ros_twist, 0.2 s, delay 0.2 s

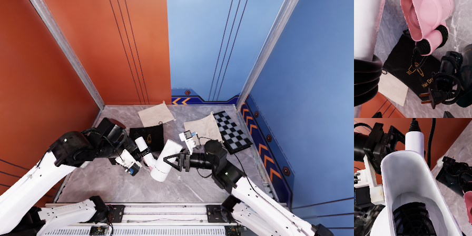R 166 -28 283, 16 98 -13, 59 -20 -78, 65. L 207 138 269, 40 -27 -87, -55 70 -47, 52. Camera -55 -63 793, 65 0 -76, 0 -100 -1

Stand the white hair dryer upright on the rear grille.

right_twist: {linear: {x: 0.001, y: -0.003, z: -0.001}, angular: {x: 0.00, y: 0.00, z: -0.01}}
right_gripper: {position: 0.023}
left_twist: {linear: {x: -0.008, y: -0.126, z: 0.000}, angular: {x: 0.02, y: 0.03, z: -0.14}}
left_gripper: {position: 0.053}
